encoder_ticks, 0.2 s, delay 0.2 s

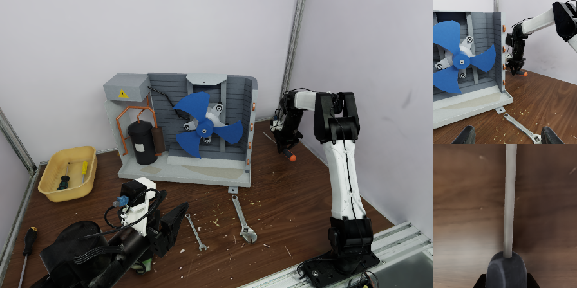R joints -15 135 113 -62 -3 -14, 468 -422 35, 9 4 -100, -1 -100 -4, 24. L joints -62 18 17 2 -10 0, 145 94 268, 61 -80 0, -80 -61 0, 56. Camera -191 114 657, 76 -27 -59, -34 -94 0
1874,3580,3335,1344,2009,1885,24,1344,2256,2246,2076,1938,2048,56

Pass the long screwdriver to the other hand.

1860,3339,3187,1338,1970,1951,0,1344,2256,2246,2076,1938,2048,56
